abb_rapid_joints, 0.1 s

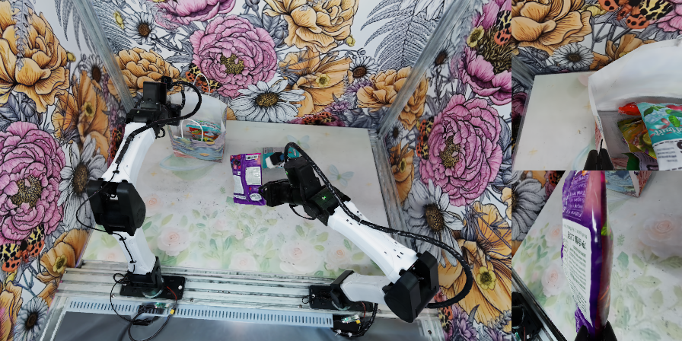R joints 41 72 62 -30 -15 24, 253 -28 240, 40 68 -62, 51 -72 -47, 9. L joints -1 105 104 -38 -6 5, 523 307 283, 78 9 -62, 0 -99 -14, 3. Camera -174 -12 980, 56 1 -83, 5 -100 3
T_ROB_R: MoveAbsJ [40.9,71.8,62.4,-29.9,-15.2,24.5], vmax, fine, tool0;
T_ROB_R: g_MoveTo 9.1;
T_ROB_L: MoveAbsJ [-0.9,105.3,104.1,-37.9,-5.5,5.2], vmax, fine, tool0;
T_ROB_L: g_MoveTo 3.2;

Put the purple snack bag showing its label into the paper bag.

T_ROB_R: MoveAbsJ [40.6,74.3,71.9,-40.6,-10.8,15.2], vmax, fine, tool0;
T_ROB_R: g_MoveTo 4.1;
T_ROB_L: g_MoveTo 0.0;
